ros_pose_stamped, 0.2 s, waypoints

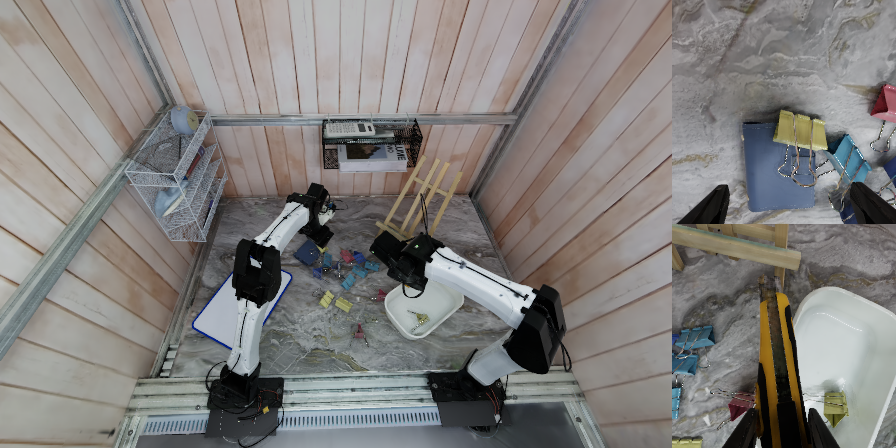R 267 -167 162, 37 -30 -88, -53 -84 6, 37. L 465 120 87, 23 -8 -97, -62 -78 -9, 80. Camera -121 65 884, 63 -2 -78, -3 -100 0
right_pose: {position: {x: 0.2665, y: -0.1667, z: 0.1620}, orientation: {x: 0.933, y: -0.262, z: 0.227, w: 0.095}}
right_gripper: {position: 0.0371}
left_pose: {position: {x: 0.4652, y: 0.1201, z: 0.0870}, orientation: {x: -0.935, y: 0.331, z: -0.125, w: 0.001}}
left_gripper: {position: 0.0804}

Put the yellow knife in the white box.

right_pose: {position: {x: 0.2398, y: -0.1949, z: 0.1399}, orientation: {x: 0.860, y: -0.375, z: 0.327, w: 0.115}}
right_gripper: {position: 0.0000}
left_pose: {position: {x: 0.4656, y: 0.1138, z: 0.0850}, orientation: {x: -0.934, y: 0.338, z: -0.121, w: 0.000}}
left_gripper: {position: 0.0808}
